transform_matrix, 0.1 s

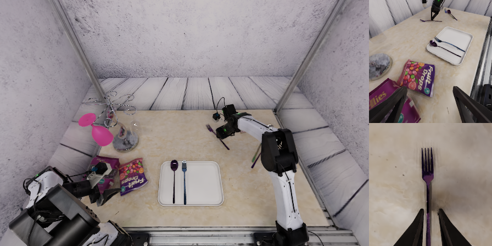R 522 -148 29, 32 20 -93, 51 -86 -1, 28. L 199 355 151, 46 -68 -57, -82 -57 0, 83. Camera -60 63 800, 66 0 -75, 0 -100 -1
right matrix: 0.797 0.511 0.321 0.522 0.470 -0.859 0.201 -0.148 0.379 -0.009 -0.925 0.029; gripper: 0.028
left matrix: 0.328 -0.824 0.463 0.199 -0.471 -0.567 -0.676 0.355 0.819 0.003 -0.573 0.151; gripper: 0.083

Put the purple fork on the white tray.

right matrix: 0.789 0.519 0.329 0.529 0.478 -0.855 0.202 -0.140 0.386 -0.002 -0.923 0.018
left matrix: 0.328 -0.824 0.463 0.198 -0.470 -0.567 -0.677 0.355 0.820 0.005 -0.573 0.151; gripper: 0.084
